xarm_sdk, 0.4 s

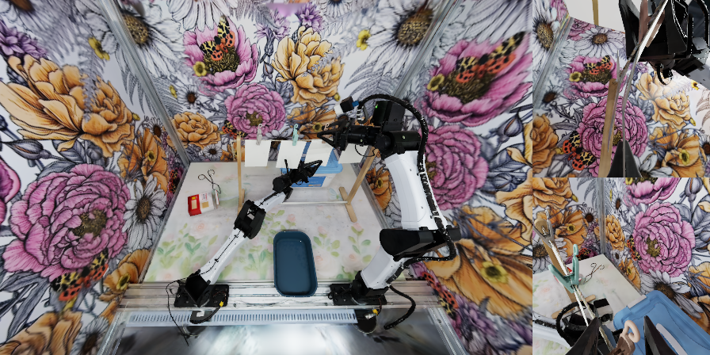R 431 -148 459, 54 80 -26, 83 -55 7, 40. L 431 -172 309, -3 -71 70, -98 17 13, 1. Camera -67 58 795, 65 -1 -76, -1 -100 0
right.set_servo_cartesian([431.1, -148.2, 459.2, 164.9, -74.3, 71.3])
right.set_gripper_position(356)
left.set_servo_cartesian([430.8, -171.7, 309.5, 10.8, -44.2, 72.6])
left.set_gripper_position(12)

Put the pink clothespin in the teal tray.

right.set_servo_cartesian([428.3, -148.4, 462.0, 163.9, -74.4, 72.3])
right.set_gripper_position(348)
left.set_servo_cartesian([429.9, -171.4, 306.0, 10.8, -43.7, 72.6])
left.set_gripper_position(5)
